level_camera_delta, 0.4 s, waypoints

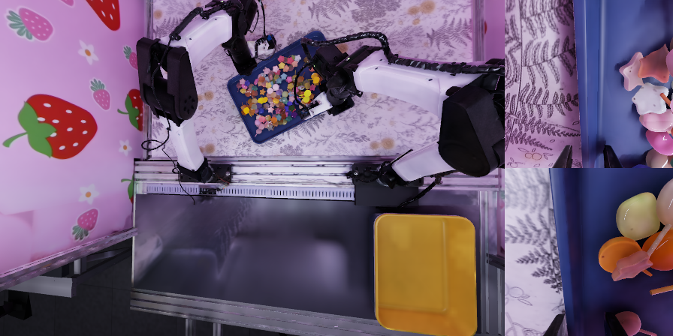R 142 682 225, 0 100 2, -44 -1 90, 29. L -140 682 371, 0 100 0, 42 0 -91, 24. Camera 701, -17 98 2, 98 17 0

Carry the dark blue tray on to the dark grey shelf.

R502506491497501499499 L497506502500499500501
